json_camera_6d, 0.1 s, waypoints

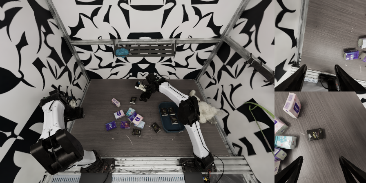R 44 33 886, -49 38 78, 40 -70 59, 86. L -388 170 685, -2 51 86, 97 -21 15, 67. Camera 801, 0 -63 -78
{"right": {"position": [0.044, 0.033, 0.886], "rotation": [-0.772, -0.605, -0.194, 0.400, -0.700, 0.591], "gripper": 0.086}, "left": {"position": [-0.388, 0.170, 0.685], "rotation": [-0.254, -0.833, 0.491, 0.967, -0.208, 0.147], "gripper": 0.067}}

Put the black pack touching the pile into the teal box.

{"right": {"position": [0.023, 0.033, 0.884], "rotation": [-0.772, -0.568, -0.286, 0.315, -0.732, 0.604], "gripper": 0.087}, "left": {"position": [-0.388, 0.170, 0.685], "rotation": [-0.255, -0.830, 0.496, 0.967, -0.207, 0.150], "gripper": 0.068}}
